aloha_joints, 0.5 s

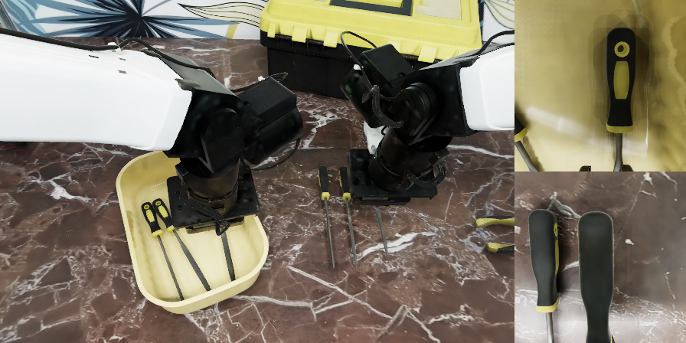R joints 28 97 59 -40 8 27, 302 -166 35, 23 -2 -97, -1 -100 2, 3. L joints -50 108 73 -52 -15 -64, 261 62 39, 21 10 -97, 26 -97 -4, 19. Camera -9 -10 481, 63 3 -78, 3 -100 -1
[-0.864, 1.878, 1.277, -0.901, -0.254, -1.123, 0.21, 0.495, 1.698, 1.023, -0.696, 0.141, 0.477, 0.03]

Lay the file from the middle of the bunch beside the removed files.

[-0.864, 1.905, 1.237, -0.795, -0.261, -1.131, 0.20, 0.494, 1.724, 0.960, -0.580, 0.137, 0.478, 0.00]
